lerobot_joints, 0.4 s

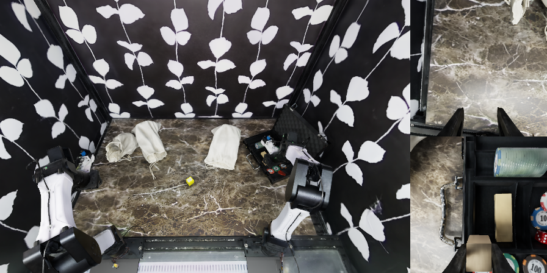R joints -17 102 66 -34 -18 -38, 383 -375 64, 40 19 -90, 38 -92 -2, 25. L joints 31 65 61 -67 8 22, 212 407 173, 32 4 -95, 14 -99 0, 40. Camera -120 -39 877, 63 -1 -77, -1 -100 1
{"right_j1.pos": -16.8, "right_j2.pos": 102.1, "right_j3.pos": 65.6, "right_j4.pos": -34.0, "right_j5.pos": -17.8, "right_j6.pos": -37.6, "right_grip.pos": 28, "left_j1.pos": 30.6, "left_j2.pos": 65.4, "left_j3.pos": 61.1, "left_j4.pos": -67.2, "left_j5.pos": 7.8, "left_j6.pos": 21.5, "left_grip.pos": 44}

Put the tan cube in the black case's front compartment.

{"right_j1.pos": -17.4, "right_j2.pos": 103.2, "right_j3.pos": 68.1, "right_j4.pos": -32.8, "right_j5.pos": -19.1, "right_j6.pos": -38.1, "right_grip.pos": 22, "left_j1.pos": 30.6, "left_j2.pos": 65.4, "left_j3.pos": 61.1, "left_j4.pos": -67.2, "left_j5.pos": 7.8, "left_j6.pos": 21.5, "left_grip.pos": 45}
